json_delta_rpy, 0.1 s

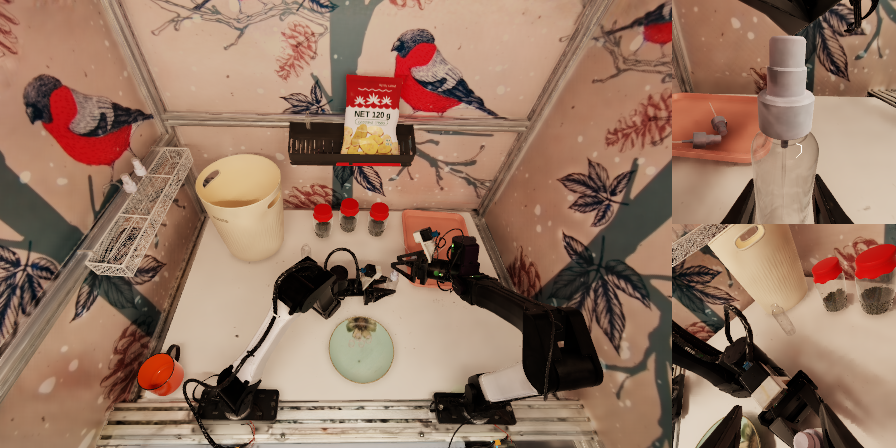R 339 -120 189, 38 88 -29, 75 -48 -46, 53. L 336 -116 57, 6 -100 2, -100 -6 -1, 35. Camera -153 78 916, 66 -1 -75, 1 -100 3

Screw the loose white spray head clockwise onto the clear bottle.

{"right": {"position": {"x": -0.2, "y": 0.3, "z": -3.2}, "rotation": {"roll": -2.8, "pitch": 2.4, "yaw": -1.1}, "grip": 0.58}, "left": {"rotation": {"roll": -0.1, "pitch": -0.2, "yaw": -0.1}, "grip": 0.14}}
